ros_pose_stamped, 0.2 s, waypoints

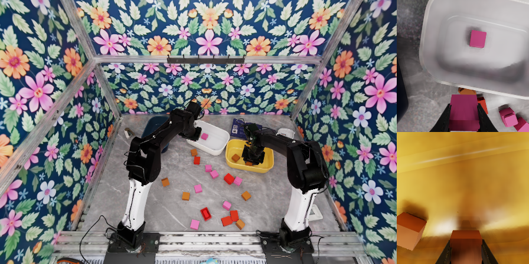R 364 -219 35, 10 0 -100, -36 -93 -4, 31. L 461 78 122, 33 -14 -93, -34 -94 2, 31. Camera -152 50 875, 65 0 -76, 0 -100 0
right_pose: {position: {x: 0.3641, y: -0.2185, z: 0.0350}, orientation: {x: -0.982, y: 0.183, z: -0.049, w: 0.010}}
right_gripper: {position: 0.0311}
left_pose: {position: {x: 0.4605, y: 0.0777, z: 0.1219}, orientation: {x: 0.969, y: -0.166, z: 0.179, w: 0.041}}
left_gripper: {position: 0.0310}

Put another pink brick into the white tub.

right_pose: {position: {x: 0.3718, y: -0.2128, z: 0.0352}, orientation: {x: -0.981, y: 0.182, z: -0.058, w: 0.028}}
right_gripper: {position: 0.0000}
left_pose: {position: {x: 0.5071, y: 0.0630, z: 0.1166}, orientation: {x: 0.955, y: -0.182, z: 0.227, w: 0.050}}
left_gripper: {position: 0.0000}
